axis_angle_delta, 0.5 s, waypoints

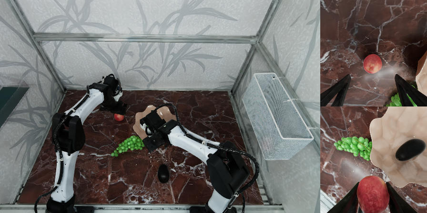R 292 -34 110, 25 30 -92, 63 -77 -8, 54. L 502 171 85, 24 -8 -97, -25 -97 2, 93. Camera -113 -66 902, 63 -1 -78, 0 -100 1

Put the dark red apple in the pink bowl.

right position: 14.6 0.4 -0.8; rotation: 0.42 0.24 -0.88 1.4; gripper: 4.8
left position: 0.0 0.1 0.8; rotation: 0.43 -0.89 -0.16 1.7; gripper: 9.3
